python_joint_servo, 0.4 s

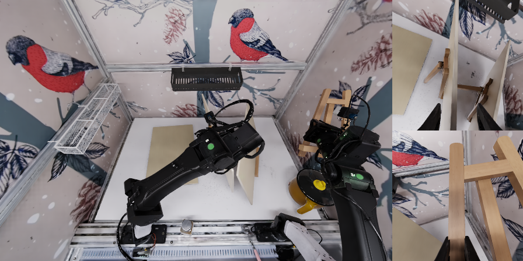R joints -18 52 64 -20 -1 6, 312 -400 400, 95 -28 -13, -29 -95 -11, 18. L joints -67 111 137 -80 -45 -75, 274 -34 367, 81 -9 -58, 19 -90 40, 44. Camera -50 62 797, 64 0 -77, -1 -100 -1
right.servo_j([-0.306, 0.915, 1.126, -0.351, -0.016, 0.100])
right.gripper.move(0.018)
left.servo_j([-1.162, 1.933, 2.385, -1.400, -0.785, -1.305])
left.gripper.move(0.044)

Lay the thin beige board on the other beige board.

right.gripper.move(0.000)
left.servo_j([-1.080, 2.109, 2.578, -1.517, -0.774, -1.156])
